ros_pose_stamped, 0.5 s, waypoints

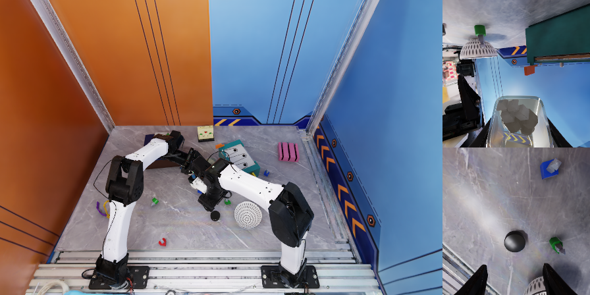R 241 -23 105, 5 11 -99, 81 -59 -3, 59. L 391 12 135, -28 -93 -26, 95 -31 9, 45. Camera -134 -58 879, 65 0 -76, 0 -100 0
right_pose: {position: {x: 0.2410, y: -0.0235, z: 0.1053}, orientation: {x: -0.890, y: -0.451, z: -0.049, w: 0.040}}
right_gripper: {position: 0.0593}
left_pose: {position: {x: 0.3914, y: 0.0122, z: 0.1352}, orientation: {x: 0.657, y: 0.445, z: -0.471, w: 0.385}}
left_gripper: {position: 0.0450}

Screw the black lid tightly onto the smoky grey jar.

right_pose: {position: {x: 0.2286, y: -0.0318, z: 0.0699}, orientation: {x: -0.889, y: -0.458, z: -0.003, w: -0.001}}
right_gripper: {position: 0.0603}
left_pose: {position: {x: 0.3914, y: 0.0123, z: 0.1351}, orientation: {x: 0.657, y: 0.445, z: -0.472, w: 0.385}}
left_gripper: {position: 0.0342}
